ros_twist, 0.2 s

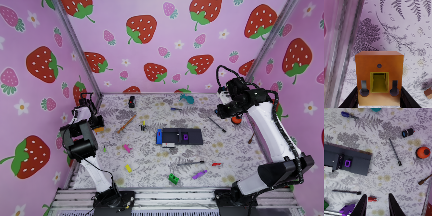R 331 -241 285, 40 6 -92, 21 -98 3, 31. L 398 477 68, 22 7 -97, 31 -95 0, 56. Camera -123 66 883, 64 0 -77, -1 -100 0

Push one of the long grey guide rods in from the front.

right_twist: {linear: {x: -0.026, y: 0.007, z: -0.047}, angular: {x: -0.07, y: 0.05, z: 0.41}}
right_gripper: {position: 0.031}
left_twist: {linear: {x: 0.040, y: -0.120, z: 0.039}, angular: {x: -0.02, y: -0.01, z: -0.09}}
left_gripper: {position: 0.015}
